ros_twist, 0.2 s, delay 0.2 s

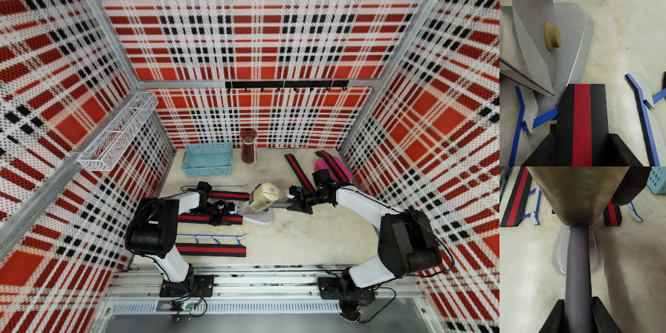R 295 -114 114, 3 78 -63, 100 -5 -1, 24. L 266 162 31, -4 -70 -71, -100 5 1, 49. Camera -43 58 798, 64 1 -77, 1 -100 0

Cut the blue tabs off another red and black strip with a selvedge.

right_twist: {linear: {x: 0.000, y: 0.000, z: 0.000}, angular: {x: 0.00, y: 0.00, z: 0.00}}
right_gripper: {position: 0.000}
left_twist: {linear: {x: 0.000, y: 0.000, z: 0.000}, angular: {x: 0.03, y: 0.00, z: 0.00}}
left_gripper: {position: 0.062}
